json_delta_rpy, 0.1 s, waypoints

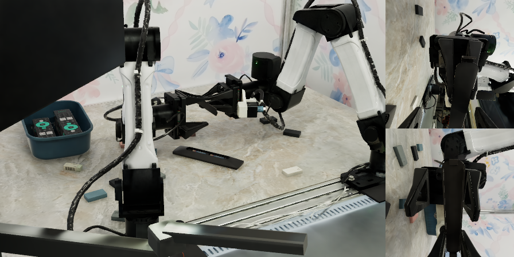R 321 -8 130, 0 100 0, 0 1 100, 16. L 290 16 120, -6 -100 -2, 7 -3 100, 57. Camera -829 658 639, 80 -44 -40, -48 -88 1

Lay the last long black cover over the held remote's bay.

{"right": {"position": {"x": 0.0, "y": 0.0, "z": 0.1}, "rotation": {"roll": 0.3, "pitch": -0.2, "yaw": -0.1}, "grip": 0.12}, "left": {"position": {"x": 4.7, "y": -4.0, "z": 10.1}, "rotation": {"roll": -1.3, "pitch": -3.2, "yaw": 0.5}}}
